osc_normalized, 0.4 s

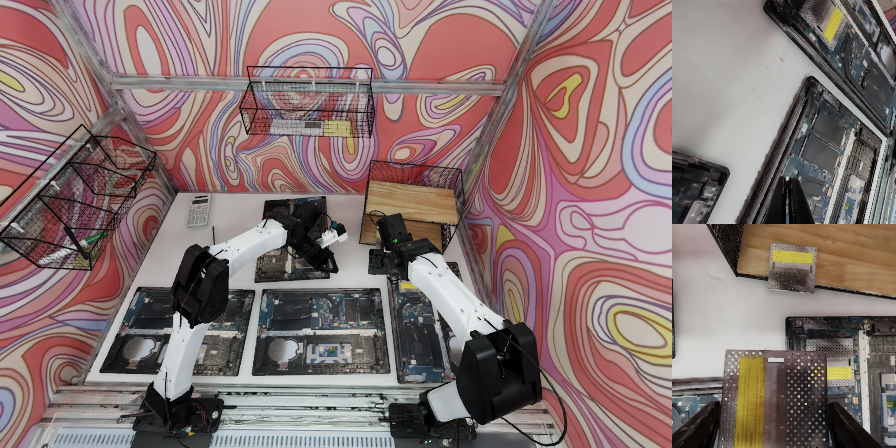R 352 -216 145, 48 -3 -88, -2 -100 2, 78. L 367 -61 87, -14 -65 -74, -72 -45 53, 0. Camera -85 -71 846, 64 1 -77, 2 -100 1

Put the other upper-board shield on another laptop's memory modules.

[-0.197, 0.172, -0.179, -0.002, 0.005, 0.054, -0.44, 0.000, 0.000, 0.000, 0.000, 0.000, 0.000, 1.00]
